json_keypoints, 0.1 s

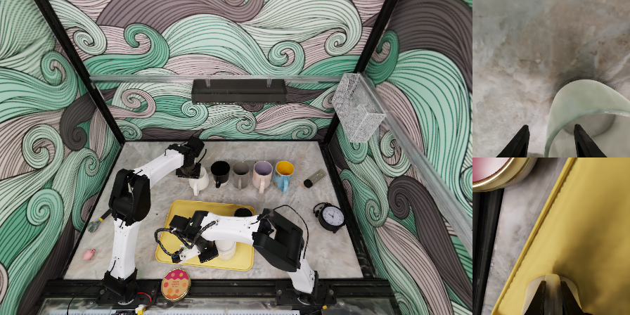R 124 39 52, 0 -1 -100, 92 39 0, 15. L 463 149 70, 31 14 -94, -1 -99 -15, 47. Camera -133 -67 898, 65 0 -76, 0 -100 0
{"right": {"points": [124.5, 39.4, 171.7, 108.3, 31.9, 51.8, 140.3, 45.4, 51.7]}, "left": {"points": [426.1, 132.2, 182.7, 463.2, 115.5, 64.9, 463.6, 182.2, 74.9]}}

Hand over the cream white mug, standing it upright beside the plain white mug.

{"right": {"points": [122.5, 37.0, 175.6, 112.1, 30.3, 55.8, 130.5, 38.0, 55.4]}, "left": {"points": [423.6, 133.5, 201.0, 457.5, 117.6, 82.0, 458.8, 184.7, 92.9]}}
